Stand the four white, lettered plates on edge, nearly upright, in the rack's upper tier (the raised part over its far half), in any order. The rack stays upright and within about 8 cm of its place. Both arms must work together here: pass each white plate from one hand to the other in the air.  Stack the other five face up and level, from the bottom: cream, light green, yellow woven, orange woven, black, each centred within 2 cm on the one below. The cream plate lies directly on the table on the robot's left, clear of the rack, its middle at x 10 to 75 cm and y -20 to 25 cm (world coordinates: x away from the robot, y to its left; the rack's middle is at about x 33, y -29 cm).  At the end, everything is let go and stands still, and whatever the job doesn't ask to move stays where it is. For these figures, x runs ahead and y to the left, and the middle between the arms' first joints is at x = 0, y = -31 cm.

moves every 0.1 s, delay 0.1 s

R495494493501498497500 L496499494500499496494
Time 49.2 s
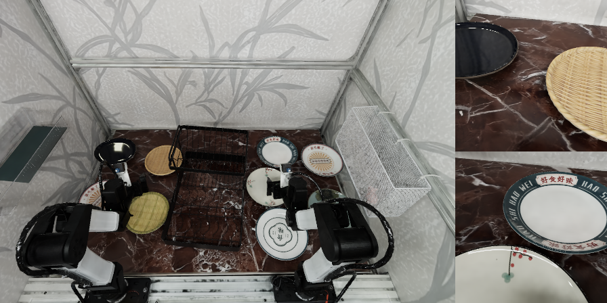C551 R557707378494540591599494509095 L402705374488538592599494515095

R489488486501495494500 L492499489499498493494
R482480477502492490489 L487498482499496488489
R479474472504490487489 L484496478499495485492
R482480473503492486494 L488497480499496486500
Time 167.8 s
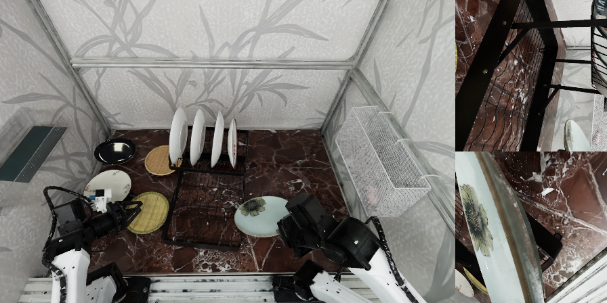C551 R536670307468588535539546420006 L432679329565538565534408520034

R466490516518498511494 L520507478484504500500
R461492521521498514494 L520506478484505501500
R462491523522499514494 L517508479485504502500
R456487525523498518494 L517506478486504503500
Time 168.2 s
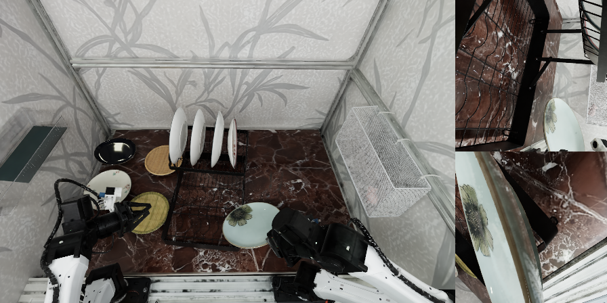C551 R528676302462586533549549428006 L440673324574538555535408516035

R451484528526498520494 L518506477486505503500
R455480528525499520494 L514508480486503504500
R454476528525499521494 L512509482486502504500
R456471530525500522494 L510512483486501505500
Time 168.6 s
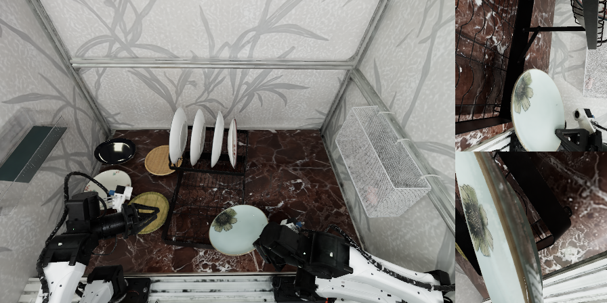C551 R519683302453581535554558438006 L448669318581538545537408512035

R456470530526500522494 L509512483487501505500
R462467527523501520494 L504513488488499506500
R465463527522502520494 L501514491489497506500
R468461526522503520494 L500515492489497507500
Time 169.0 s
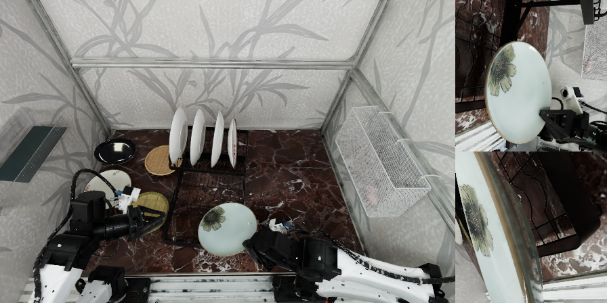C551 R512686303445574539553567448006 L453666313585539536537408510035

R470463526521504519494 L500516493490498507500
R473464524519504518494 L499515495491497507500
R474462524518505517494 L498516496491497507500
R475461523518505518494 L498516497491496507500
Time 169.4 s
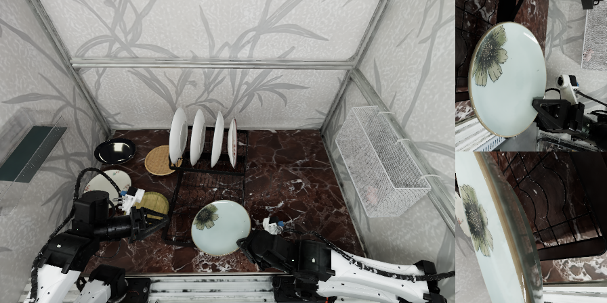C551 R508687304441569542552573455006 L456665310586539532538408509035

R475461523518505518494 L498515498492496507500
R477461522517505518494 L497515499492496507500
R480460522515506517494 L495516501492495507500
R483458521514506516494 L493518503492494507500
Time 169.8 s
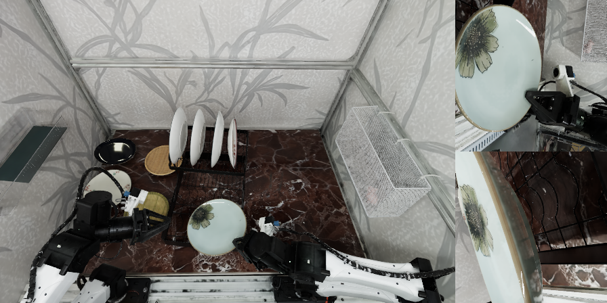C551 R505688305438565544552576460006 L458664309588539528538408509035

R485458520513507516494 L492519503492494507500
R486460520512507515494 L492519503492494508500
R487460519512507515494 L492519503492494508500
R487461518511507515494 L492519503492494508500
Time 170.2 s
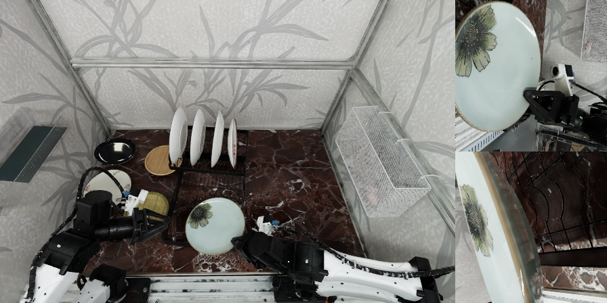C551 R504688306437563545551577462006 L458664309587539528539408509035

R488464516509506514494 L493518501493494507500
R489468513507505512494 L494515499494496505500
R490473509505503511494 L496511498495497503500
R492478506504502509494 L497507498497498502500
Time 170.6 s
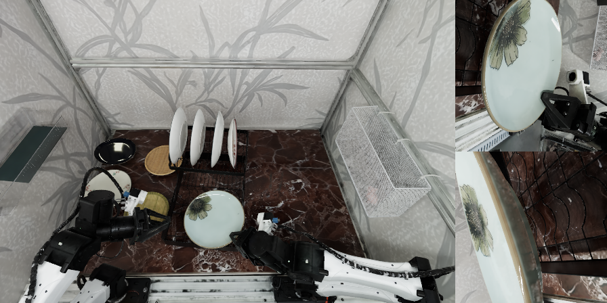C551 R502683309436557552545582465006 L457666310584545530543411514035

R494484503502501507494 L498505498
R496491501501500504494 L499503499
R498496500
hold
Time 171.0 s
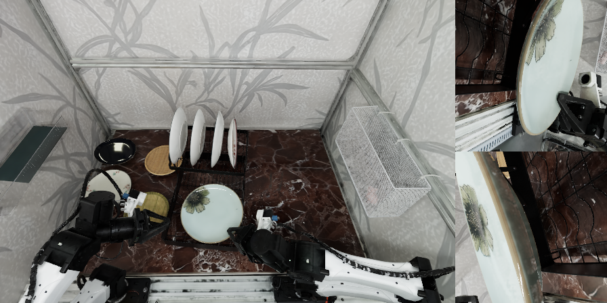C551 R500678311433551555539586467006 L456668309583547530544412517035

R500501498
R500502498
R500502498
R500502499
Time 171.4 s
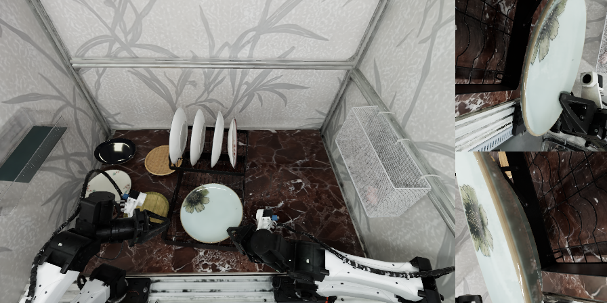C551 R500678311433550555538586468006 L456668309583547530544412517035

R500502499
R500502499
R500502499
R500502498
R500502498
R500502499 L506504504
R500502499 L510509509502501499500
R500502499 L517516515503500498500
R500502499 L520519522504498498500
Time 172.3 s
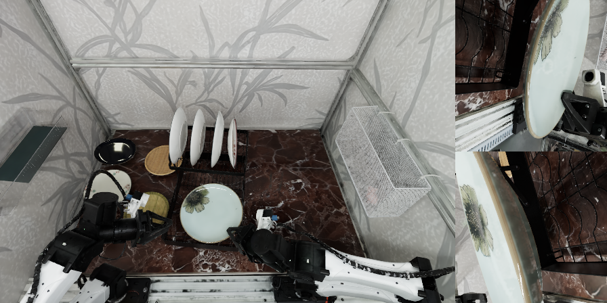C551 R500678311433550555538586468006 L458670309584546528543411516035

L522517525505497499500
L522511527505496499500
L520505526506495498500
L519502523506495498500
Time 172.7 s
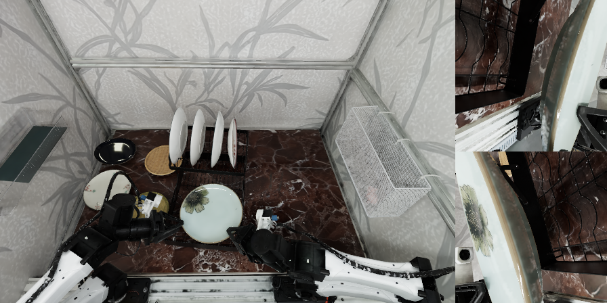C551 R500678310433550554538586467006 L465678313585546526544411516035

L512499518505495498464
L506496514505496499464
L501496511504496499485
L499496510504496500494
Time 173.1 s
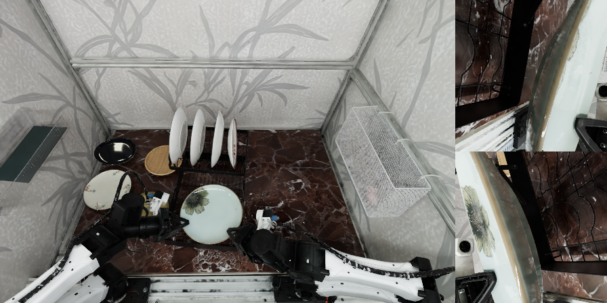C551 R500678310433551554539586467006 L469680315586545526542411515006

L499496510504496500494
L499496510504496500494
L499496509504496500494
L499495509504496500494
R500500500499500500523 L499495509504496500494
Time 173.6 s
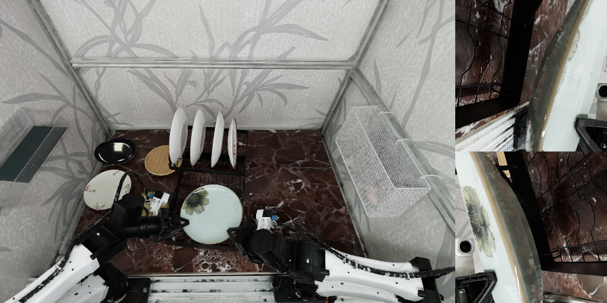C551 R500678310433551554539586468006 L469680315586545526542411515006

R500500500499500501523 L499496509503497500494
R500501499499500500518 L499495507503497500494
R502510497498499496500 L503493500502502498494
R503512497498499495500 L504490496502504497494
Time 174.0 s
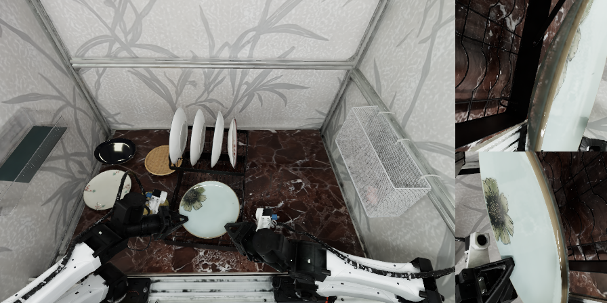C551 R499674311430546555533589469028 L468682319581548533545412517006

R505515498498500493500 L506489493502506496494
R513510491498500493500 L506490493502506496494
R521504486498500493500 L506490494502505496494
R526488482499500495500 L505491495502505496494
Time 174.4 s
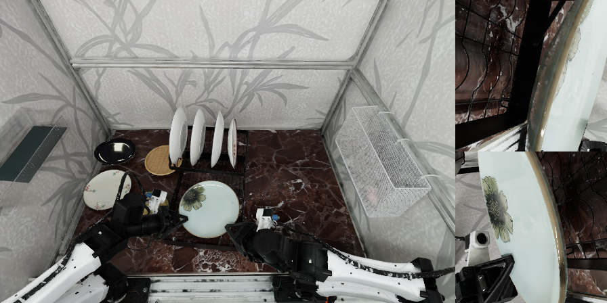C551 R500675309430548554535588468028 L468682319581548533545412517006

R530476485500502496500 L504492497502503497494
R527479490500503495500 L503494499501502498494
R520486498500505492500 L490495499499499501494
R514490504500505491500 L479496499497496503494
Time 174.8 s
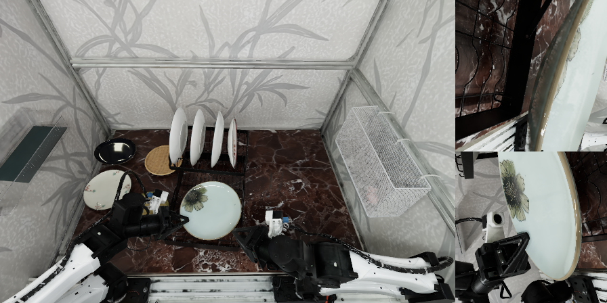C551 R505664303427545551533589468028 L469680317584545530543411515006

R510496505501505492500 L465495497494492505494
R507503504501503493500 L457496493492491507494
R507510504501503493500 L459499488490492508494
R506510503501502494500 L459503482487492508494
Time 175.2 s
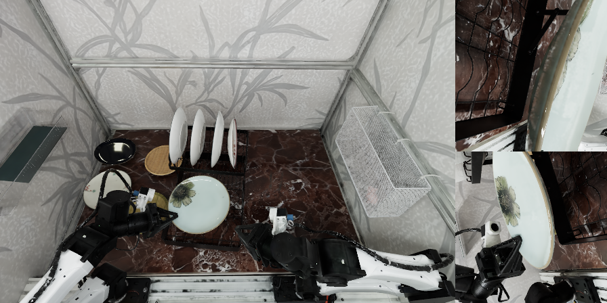C551 R506660303429547552534588467028 L459676320579546540542411519006

R505508503501502495500 L460505478484492508494
R505507503501502496500 L462505476483492507494
R504506503501502496500 L463502475484491507494
R503505503501502497500 L465499473484491505494
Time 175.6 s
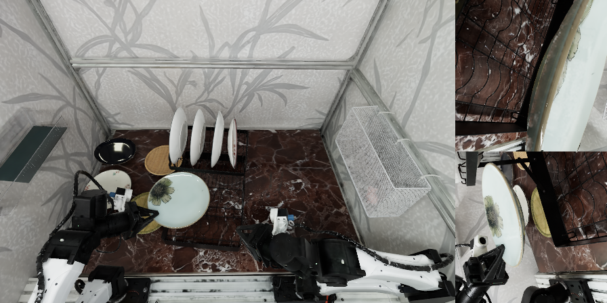C551 R507661303431549553536587467028 L445673320568554549545416530006

R502503502 L472500473485493503494
R501502501 L473501476485491501494
L474502478484489499494
L484502479486492496494
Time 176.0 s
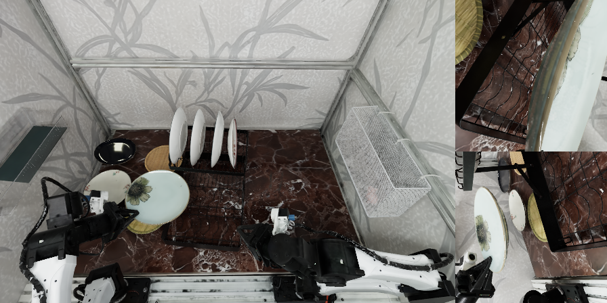C551 R508662304433550554538586467028 L431670319553562558546421541006

L485503485489490495494
L485505491492488493494
L480510500493484492494
L478513509496482491494
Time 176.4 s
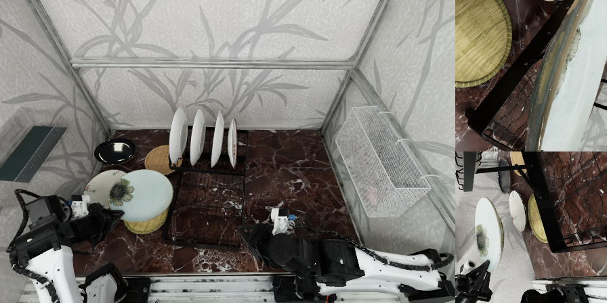C551 R508662304433550554538586467028 L421669319540565565542424550006

L486515508496487490494
L484522512496485489494
L481525516497483490494
L480526517497483490494
